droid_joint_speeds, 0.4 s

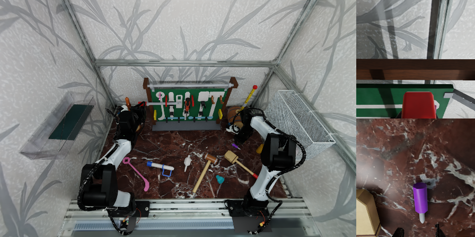R joints -6 110 84 -63 0 -46, 359 -335 68, 1 0 -100, 65 -76 1, 29. L joints -2 83 51 32 11 -90, 464 249 301, 97 -24 -1, 1 0 100, 20. Camera -116 67 883, 64 -1 -77, -1 -100 1

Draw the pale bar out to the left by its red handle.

[0.00, 0.00, 0.00, 0.00, 0.00, 0.00, 0.68, 0.42, 0.03, 0.02, 0.01, 0.42, -0.01, 1.00]
